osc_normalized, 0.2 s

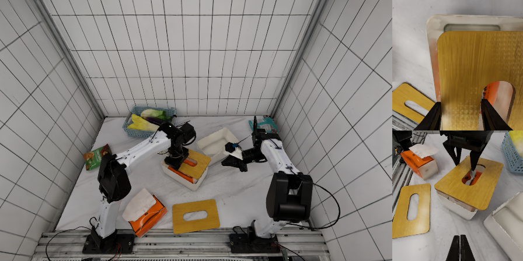R 280 -188 182, 3 83 -55, 100 -4 -1, 4. L 306 22 128, 4 -3 -100, 86 -52 4, 44. Camera -131 -63 885, 65 0 -76, 0 -100 0

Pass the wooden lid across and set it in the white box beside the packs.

[0.000, 0.000, 0.000, 0.000, 0.000, 0.000, 0.95, 0.000, -0.003, 0.000, 0.000, 0.000, 0.000, 1.00]
